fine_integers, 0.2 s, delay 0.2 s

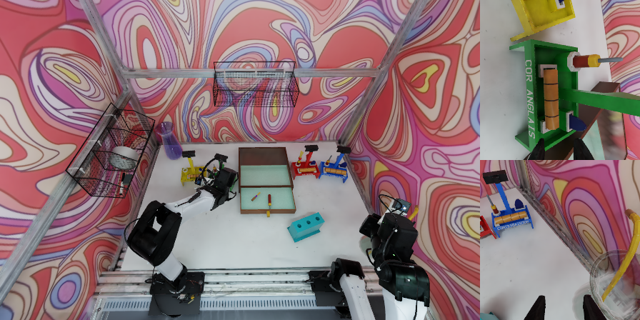R 138 -399 261, 71 -52 -48, -58 -82 4, 31. L 396 147 106, 75 8 -65, 65 -26 71, 21. Camera -122 58 885, 64 0 -77, -1 -100 -1
13806,-39860,26091,23363,-7179,13684,3095,39557,14713,10646,19682,15626,9761,2101

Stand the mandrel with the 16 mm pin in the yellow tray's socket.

13458,-39337,25489,23200,-8267,12346,3020,39556,14711,10647,19683,15625,9761,2096
